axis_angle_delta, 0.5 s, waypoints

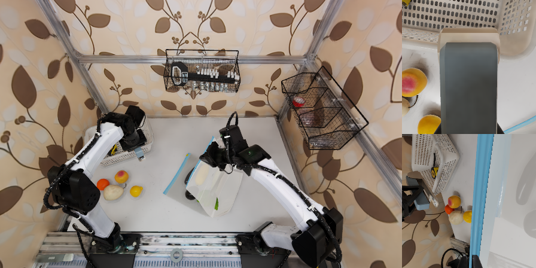R 268 -60 259, 33 69 -64, -28 -58 -77, 3. L 365 249 200, 26 15 -95, 53 -85 1, 31. Camera -114 -57 882, 63 1 -78, 0 -100 -1

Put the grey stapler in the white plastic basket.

right position: 4.2 7.9 -10.1; rotation: -0.89 0.45 -0.04 29.5; gripper: 0.0
left position: 14.8 7.1 0.4; rotation: -0.02 -0.99 -0.12 9.9; gripper: 2.6
